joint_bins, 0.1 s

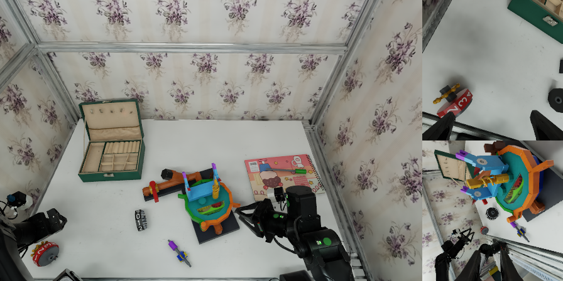R joints 10 39 39 -44 -40 66, 178 -160 204, 44 74 -52, -37 -38 -85, 22. L joints 50 52 48 -68 21 17, 158 402 145, 46 -1 -89, 44 -87 23, 89. Camera -113 -62 867, 65 -1 -76, 0 -100 2

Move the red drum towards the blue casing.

128 128 128 128 128 128 64 136 135 129 127 127 125 255
